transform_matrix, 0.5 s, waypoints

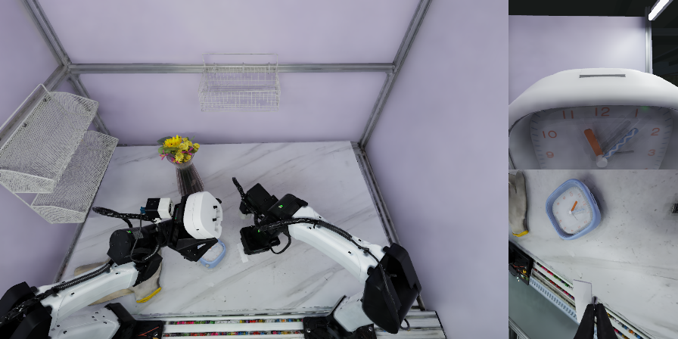R 186 -44 146, -5 43 -90, 36 -84 -41, 1. L 157 27 375, -1 -89 45, -100 1 0, 90. Camera -119 -52 889, 63 -2 -78, -2 -100 1
right matrix: 0.934 0.355 -0.048 0.186 0.341 -0.838 0.426 -0.044 0.111 -0.414 -0.903 0.146; gripper: 0.001
left matrix: 0.004 -1.000 -0.008 0.157 0.447 0.009 -0.895 0.027 0.895 0.000 0.447 0.375; gripper: 0.090

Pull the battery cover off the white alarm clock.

right matrix: 0.888 0.459 -0.019 0.185 0.459 -0.882 0.104 -0.076 0.031 -0.101 -0.994 0.073; gripper: 0.000
left matrix: 0.002 -1.000 -0.009 0.157 0.448 0.009 -0.894 0.027 0.894 -0.002 0.448 0.375; gripper: 0.049
